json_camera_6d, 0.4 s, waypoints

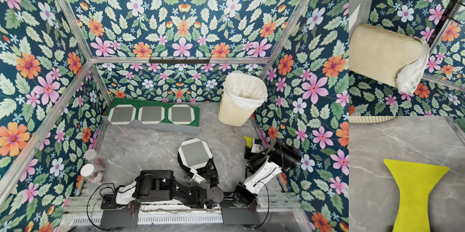R 504 213 979, 14 -39 91, 99 13 -10, 36. L 190 239 747, 18 -76 63, -33 -64 -69, 40. Camera 898, 1 -64 -77
{"right": {"position": [0.504, 0.213, 0.979], "rotation": [0.083, -0.911, -0.404, 0.986, 0.134, -0.099], "gripper": 0.036}, "left": {"position": [0.190, 0.239, 0.747], "rotation": [-0.928, 0.084, 0.362, -0.328, -0.645, -0.691], "gripper": 0.040}}

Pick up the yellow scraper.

{"right": {"position": [0.511, 0.214, 0.967], "rotation": [0.107, -0.924, -0.367, 0.978, 0.164, -0.127], "gripper": 0.000}, "left": {"position": [0.190, 0.239, 0.747], "rotation": [-0.928, 0.085, 0.362, -0.328, -0.644, -0.691], "gripper": 0.040}}
